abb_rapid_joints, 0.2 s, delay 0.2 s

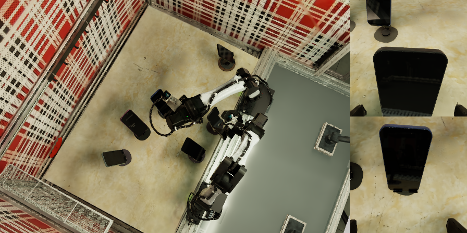R joints 55 112 107 -72 33 65, 311 -13 198, 54 -15 -83, -25 -97 2, 94. L joints -98 110 83 -61 -58 -89, 91 -75 153, 83 -13 -54, -15 -99 1, 93. Camera 125 331 1563, 11 -22 -97, -89 -46 0
T_ROB_R: MoveAbsJ [55.1,112.3,106.9,-72.5,32.6,65.3], vmax, fine, tool0;
T_ROB_R: g_MoveTo 93.5;
T_ROB_L: MoveAbsJ [-98.4,110.1,82.8,-61.3,-58.2,-89.3], vmax, fine, tool0;
T_ROB_L: g_MoveTo 92.5;

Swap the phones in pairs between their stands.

T_ROB_R: g_MoveTo 93.8;
T_ROB_L: MoveAbsJ [-100.1,98.1,77.5,-66.3,-54.1,-86.8], vmax, fine, tool0;
T_ROB_L: g_MoveTo 93.8;
